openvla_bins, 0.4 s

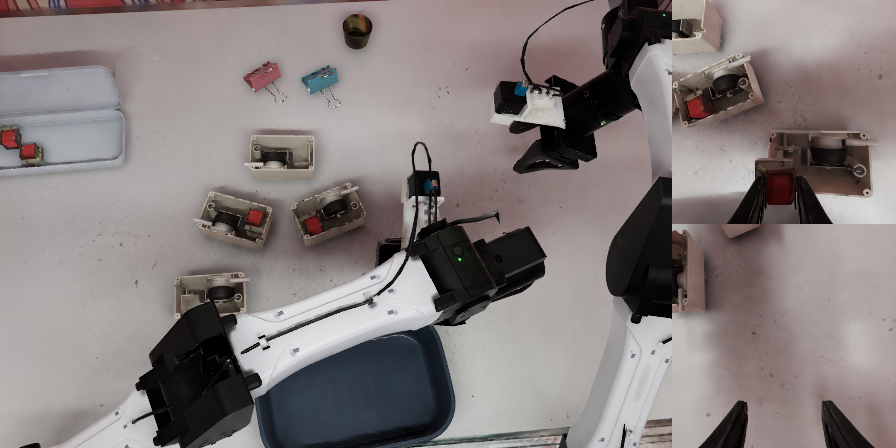R 250 -105 888, -52 32 79, 1 -92 39, 53. L 81 41 840, -19 -17 97, 98 2 19, 21. Camera 878, 2 -38 -93

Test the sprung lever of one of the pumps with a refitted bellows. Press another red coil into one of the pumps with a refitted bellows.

128 128 128 128 128 128 145 132 129 139 128 126 126 37
